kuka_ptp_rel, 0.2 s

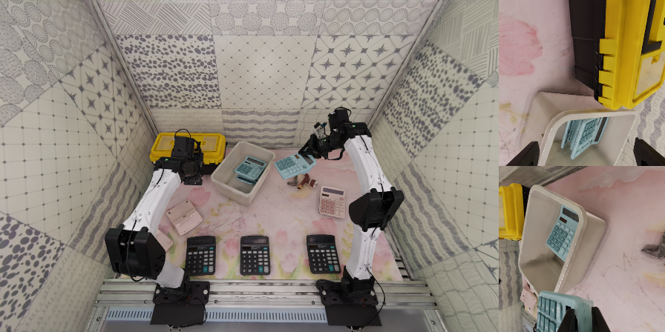R joints 6 121 134 -76 -34 21, 466 -163 267, 31 60 -74, -1 -77 -63, 15. L joints -6 88 84 -49 -3 -92, 404 269 233, 60 -4 -80, 79 -4 61, 79. Camera -116 55 883, 64 1 -77, 1 -100 0

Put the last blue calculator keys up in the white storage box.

R: PTP_REL {A1 4.44, A2 2.01, A3 2.95, A4 0.88, A5 5.59, A6 10.06}
R: GRIP(0.0)
L: PTP_REL {A1 -0.25, A2 0.17, A3 0.16, A4 -0.12, A5 -0.25, A6 -0.27}
L: GRIP(79.7)
